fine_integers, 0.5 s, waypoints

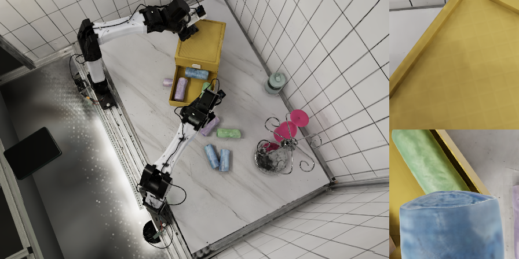R 357 -47 195, 26 36 -89, 29 -91 -29, 35. L 486 265 236, 69 -5 -73, -8 -100 0, 0. Camera 163 -364 1391, 10 20 -97, 89 -45 0
35727,-4740,19536,-27457,-3456,-4438,3546,48645,26493,23612,28907,-1207,11525,0

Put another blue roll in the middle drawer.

39086,5433,16500,-24459,-11780,-3334,1439,48276,26416,22741,29104,-1220,11012,0
